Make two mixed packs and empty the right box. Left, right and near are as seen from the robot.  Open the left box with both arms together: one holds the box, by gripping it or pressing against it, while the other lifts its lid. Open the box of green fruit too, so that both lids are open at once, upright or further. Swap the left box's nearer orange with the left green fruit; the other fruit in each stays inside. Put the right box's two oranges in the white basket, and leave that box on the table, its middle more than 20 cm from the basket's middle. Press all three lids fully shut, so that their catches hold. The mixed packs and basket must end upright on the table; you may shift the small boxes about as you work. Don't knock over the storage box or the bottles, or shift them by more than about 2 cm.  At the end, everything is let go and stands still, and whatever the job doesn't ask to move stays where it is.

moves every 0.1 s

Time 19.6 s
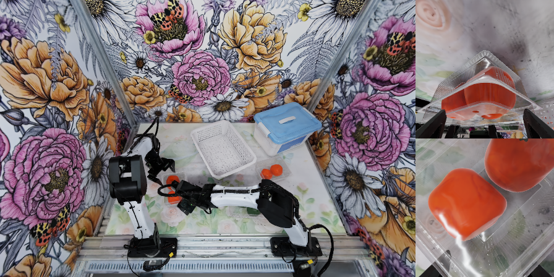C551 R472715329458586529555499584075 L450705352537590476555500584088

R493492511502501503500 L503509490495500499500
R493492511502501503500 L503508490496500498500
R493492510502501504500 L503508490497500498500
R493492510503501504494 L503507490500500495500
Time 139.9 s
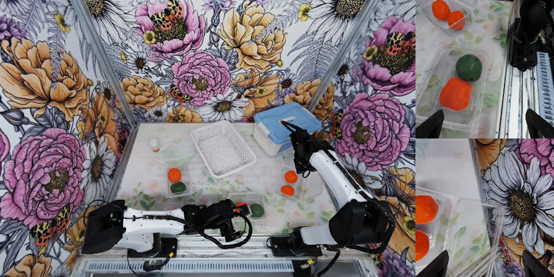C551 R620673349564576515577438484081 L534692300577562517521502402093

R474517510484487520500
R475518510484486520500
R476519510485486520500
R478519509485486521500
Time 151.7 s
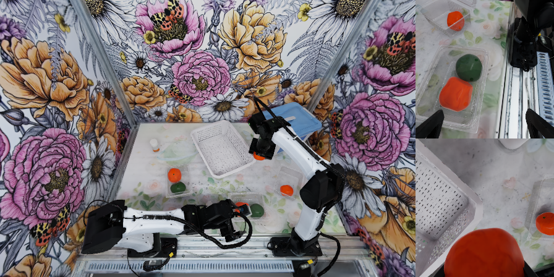C551 R560677369509598518592499461056 L534692300577562517521502402093

R466509509498498503500
R466510510498498503500
R465511512498498502500
R459511516499497503500
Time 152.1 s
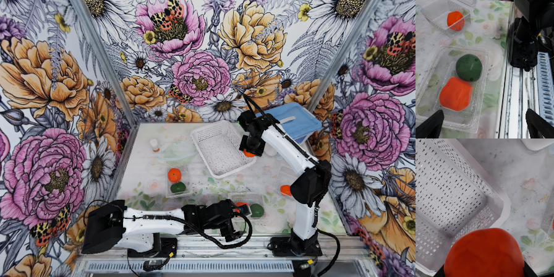C551 R549675373505598520594502465056 L534692300577562517521502402093

R468513511498497502500
R469516509498497501500
R467517511499497502500
R464517514499497502500
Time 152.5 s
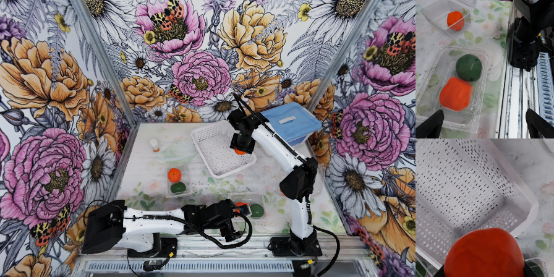C551 R540676376503597522595505468056 L534692300577562517521502402093

R463527516499496502500
R465535517498495502500
R475534514497496502500
R482540515498498502500
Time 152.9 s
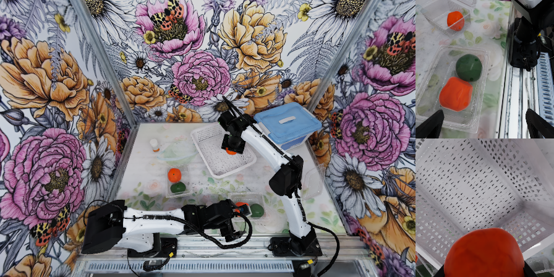C551 R530682380500597522596506472056 L534692300577562517521502402093

R488545516
R491553516
R492558517
R491557518
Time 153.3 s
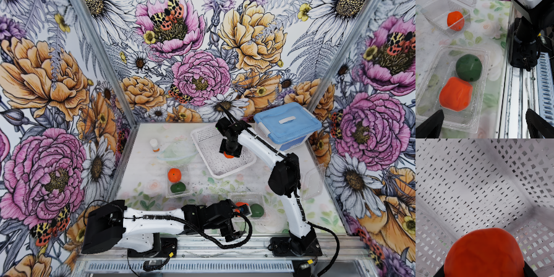C551 R528694382501598521596505472056 L534692300577562517521502402093

R491544516501498503500
R493547517
R494551518
R496552516
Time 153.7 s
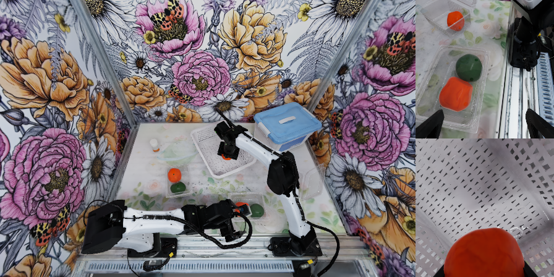C551 R526703385499597523596507473056 L534692300577562517521502402093

R498554514
R498551513
R498539511
R499529508
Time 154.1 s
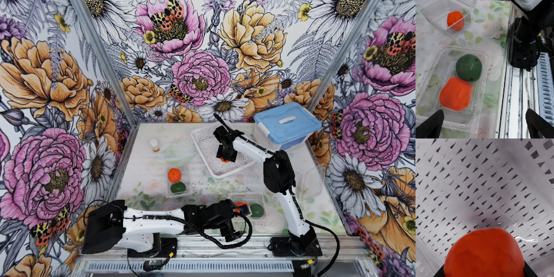C551 R525712388499597524596508473056 L534692300577562517521502402093

R501523504498499500517
R502521502497499500517
R503521502497499500511
R503521502497499500500
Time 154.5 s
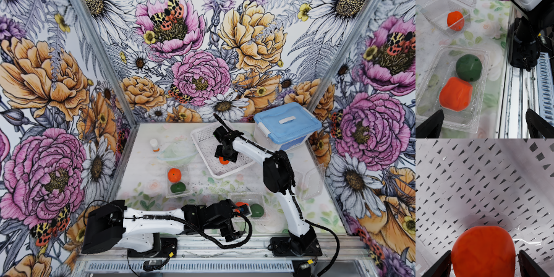C551 R525713388498597524596508473072 L534692300577562517521502402093

R503519501
R502514499
R501494496
R500475493
